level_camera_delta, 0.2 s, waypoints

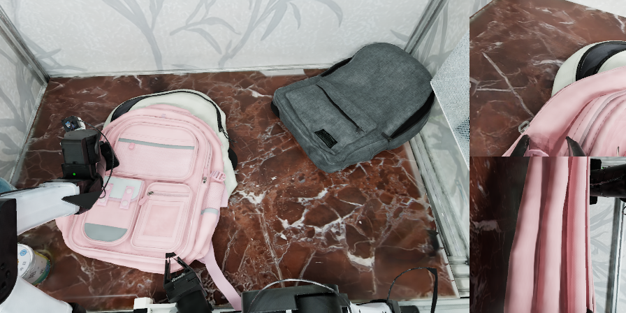R -146 725 144, -46 13 88, -7 -99 11, 42. L -373 717 421, -31 59 75, 91 -6 42, 27. Camera 789, -2 87 48, 100 2 0

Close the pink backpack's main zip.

R499500500500501501458 L506519490493502496485
